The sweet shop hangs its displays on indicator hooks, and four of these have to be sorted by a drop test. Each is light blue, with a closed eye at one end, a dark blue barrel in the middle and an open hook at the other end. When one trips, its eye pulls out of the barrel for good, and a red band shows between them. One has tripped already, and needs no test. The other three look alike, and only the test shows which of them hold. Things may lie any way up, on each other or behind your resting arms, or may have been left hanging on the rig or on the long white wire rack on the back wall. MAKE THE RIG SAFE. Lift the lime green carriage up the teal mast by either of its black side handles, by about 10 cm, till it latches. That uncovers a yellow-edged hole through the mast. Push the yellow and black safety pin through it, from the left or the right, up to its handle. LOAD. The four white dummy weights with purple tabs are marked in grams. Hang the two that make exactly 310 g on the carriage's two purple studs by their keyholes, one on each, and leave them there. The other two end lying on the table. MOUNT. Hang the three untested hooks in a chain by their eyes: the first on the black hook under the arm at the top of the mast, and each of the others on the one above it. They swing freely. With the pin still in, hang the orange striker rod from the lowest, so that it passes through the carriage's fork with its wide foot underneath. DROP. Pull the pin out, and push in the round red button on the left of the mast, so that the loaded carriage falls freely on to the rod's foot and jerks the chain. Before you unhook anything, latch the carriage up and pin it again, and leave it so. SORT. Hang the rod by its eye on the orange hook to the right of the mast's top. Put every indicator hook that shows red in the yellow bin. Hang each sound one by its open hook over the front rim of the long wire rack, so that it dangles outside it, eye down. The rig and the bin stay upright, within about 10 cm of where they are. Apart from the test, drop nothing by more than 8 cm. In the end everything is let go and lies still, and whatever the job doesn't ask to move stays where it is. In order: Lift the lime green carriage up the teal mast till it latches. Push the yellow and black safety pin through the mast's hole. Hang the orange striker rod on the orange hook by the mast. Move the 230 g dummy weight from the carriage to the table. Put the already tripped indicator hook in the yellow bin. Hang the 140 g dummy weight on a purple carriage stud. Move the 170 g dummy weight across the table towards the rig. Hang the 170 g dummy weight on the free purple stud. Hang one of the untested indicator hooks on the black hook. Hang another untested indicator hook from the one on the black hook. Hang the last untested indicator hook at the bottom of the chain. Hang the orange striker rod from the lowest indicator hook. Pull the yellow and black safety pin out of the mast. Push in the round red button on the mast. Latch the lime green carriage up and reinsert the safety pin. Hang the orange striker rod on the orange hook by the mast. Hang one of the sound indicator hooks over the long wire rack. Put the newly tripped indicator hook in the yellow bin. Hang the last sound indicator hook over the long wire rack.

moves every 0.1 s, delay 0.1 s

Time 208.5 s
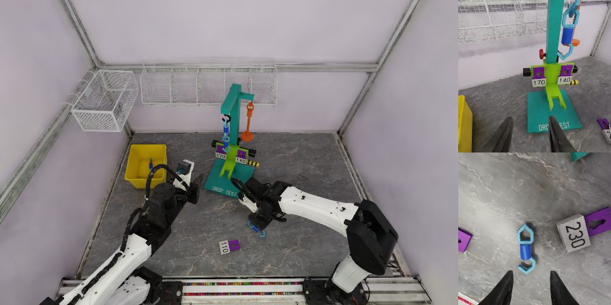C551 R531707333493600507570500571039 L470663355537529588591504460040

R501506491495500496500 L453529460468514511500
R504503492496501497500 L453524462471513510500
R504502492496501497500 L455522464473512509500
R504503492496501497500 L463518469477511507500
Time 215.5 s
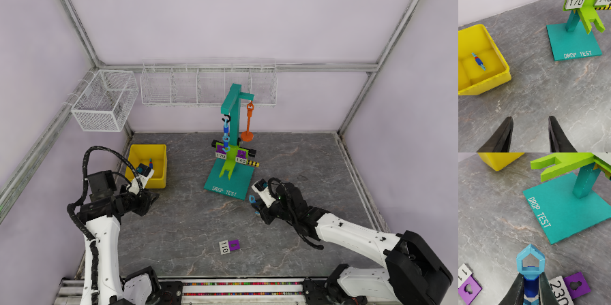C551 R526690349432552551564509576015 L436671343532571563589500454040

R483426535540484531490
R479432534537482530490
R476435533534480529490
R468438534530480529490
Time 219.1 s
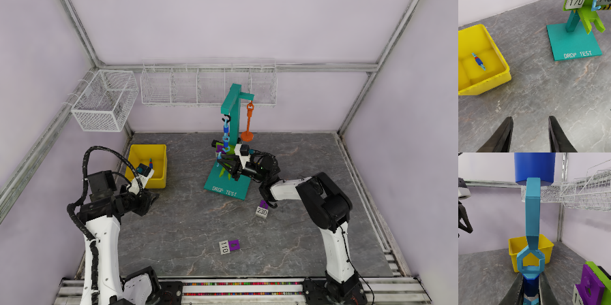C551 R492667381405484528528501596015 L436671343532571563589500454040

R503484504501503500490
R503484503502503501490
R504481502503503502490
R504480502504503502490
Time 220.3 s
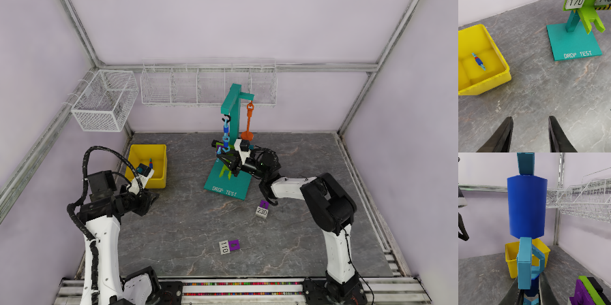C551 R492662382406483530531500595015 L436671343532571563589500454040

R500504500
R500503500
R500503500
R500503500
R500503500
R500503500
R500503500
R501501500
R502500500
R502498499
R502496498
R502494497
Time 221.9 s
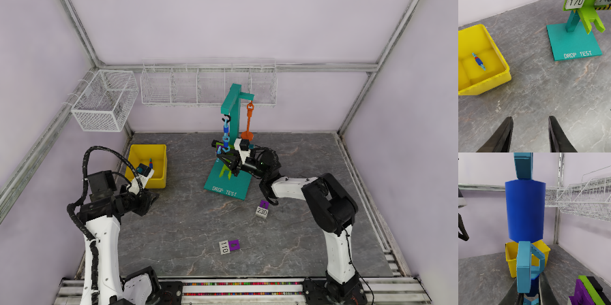C551 R493661382406484531531500595015 L436671343532571563589500454040

R504489496
R504492497
R504494497
R503497498
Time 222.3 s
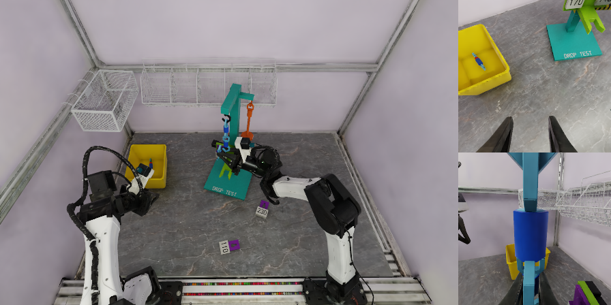C551 R493659382406484531531500595015 L436671343532571563589500454040

R503498498
R503497498
R503497498
R503497498
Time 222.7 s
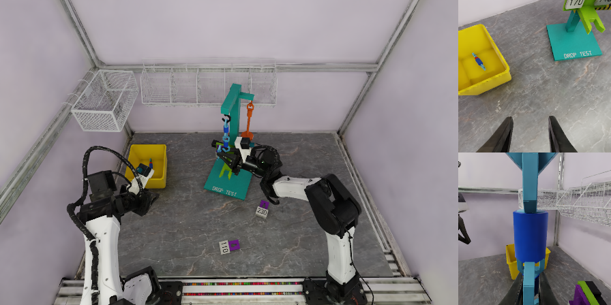C551 R493659382406484531531500595015 L436671343532571563589500454040

R503499498
R501501498
R500503499
R499502499
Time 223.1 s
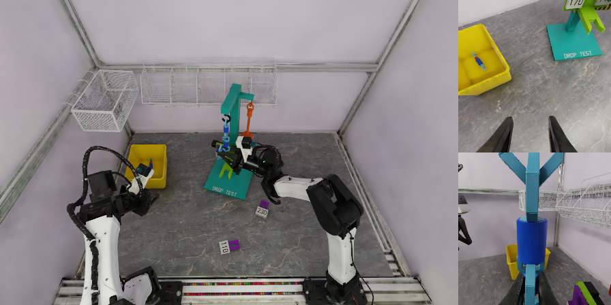C551 R494658381406484530531500595015 L436671343532571563589500454040

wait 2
R502500499
R505499499501499500490
R507499498
R509497498
R508498498
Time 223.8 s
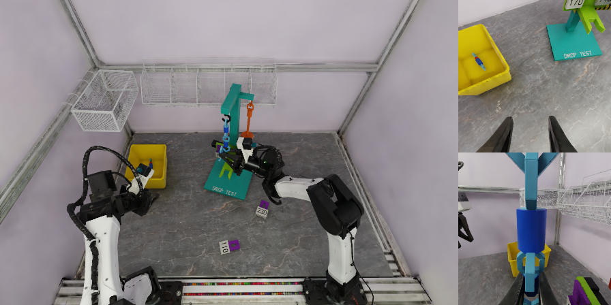C551 R495660381406485530530501595015 L436671343532571563589500454040

R507499497502500502490
R505498498
R503496499
R502496499
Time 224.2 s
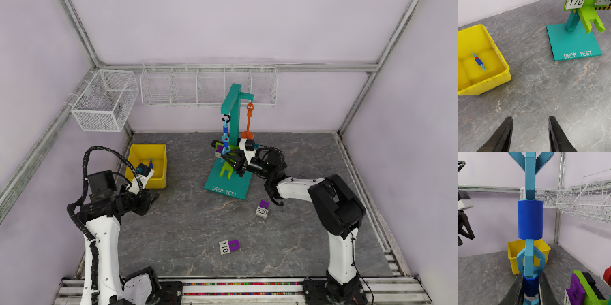C551 R497660380406485530530500595015 L436671343532571563589500454040

R501496500
R501496500
R501496500
R501496500
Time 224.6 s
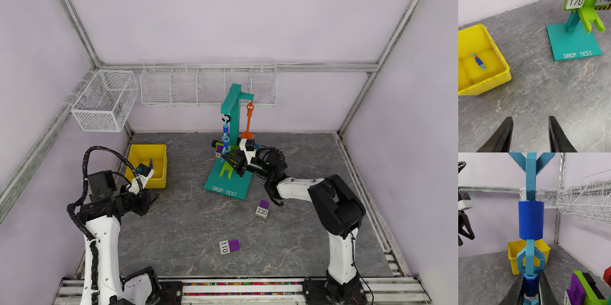C551 R497660380406484529530500595015 L436671343532571563589500454040

R501497500
hold
hold
hold
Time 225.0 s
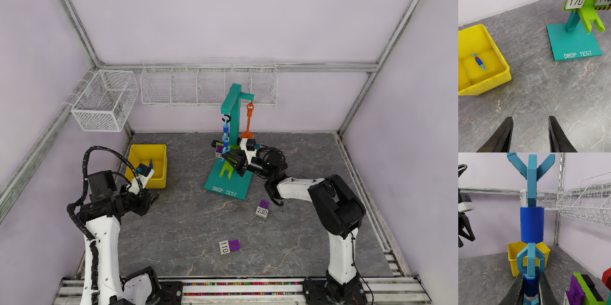C551 R497659380406483529530499595015 L436671343532571563589500454040

R502503499
R504505499
R503507499
R502507500
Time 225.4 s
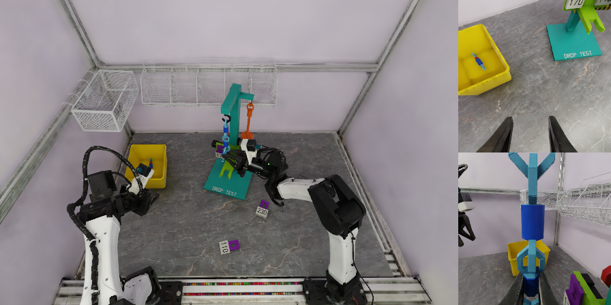C551 R498660380406483530530499595015 L436671343532571563589500454040

R500507500
R500510500
R499511501
R499512501
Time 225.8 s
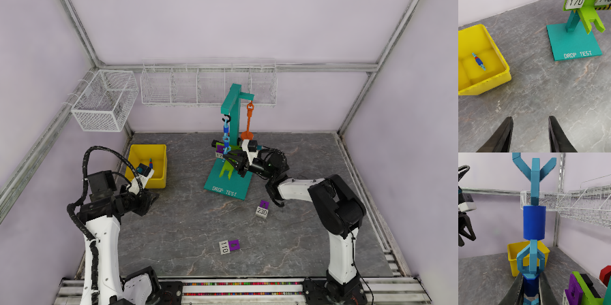C551 R499659379406481529530498595015 L436671343532571563589500454040

R499512502497501498490
R499512502497500498490
R499512502497500498490
R498511502497500498490
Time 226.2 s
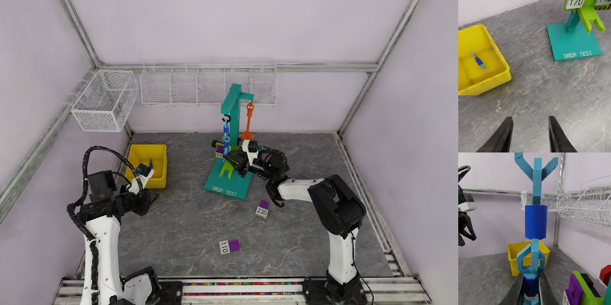C551 R499659379406482529530498595015 L436671343532571563589500454040

R498511502497501498490
R498511502498500498490
R499510502
R499508502
R499506501
R499503501
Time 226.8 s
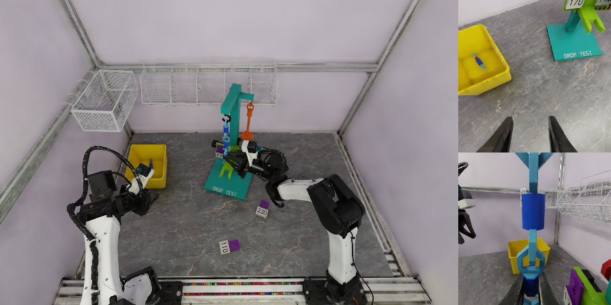C551 R498661380406483529530500595015 L436671343532571563589500454040

hold
hold
hold
R500500500500500500527
R500500500500500500527
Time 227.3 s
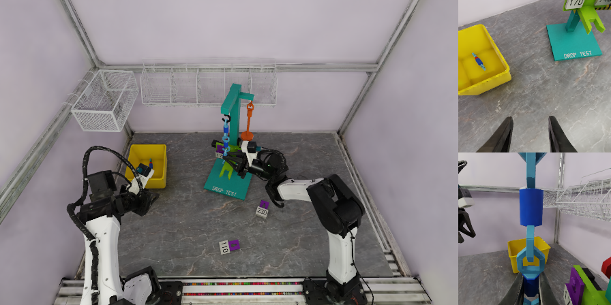C551 R498662380406484530530500595021 L436671343532571563589500454040

R500500500500500500520
hold
hold
hold
